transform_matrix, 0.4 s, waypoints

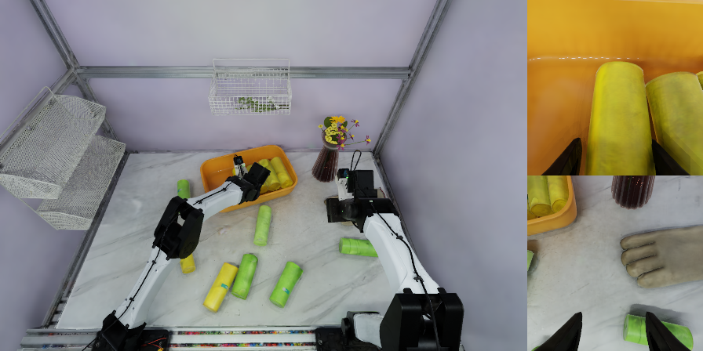R 336 -296 167, 55 4 -83, 7 -100 0, 57. L 545 20 30, 71 22 -67, 32 -95 3, 57. Camera -114 -58 883, 63 -1 -77, -1 -100 0
right matrix: 0.831 0.073 0.552 0.336 0.063 -0.997 0.038 -0.296 0.553 0.004 -0.833 0.167; gripper: 0.057
left matrix: 0.623 0.323 0.713 0.545 0.239 -0.946 0.219 0.020 0.745 0.034 -0.667 0.030; gripper: 0.057

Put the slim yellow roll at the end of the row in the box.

right matrix: 0.831 0.074 0.552 0.336 0.063 -0.997 0.038 -0.296 0.553 0.004 -0.833 0.167; gripper: 0.058
left matrix: 0.618 0.304 0.725 0.487 0.282 -0.947 0.157 0.055 0.734 0.107 -0.670 0.152; gripper: 0.068
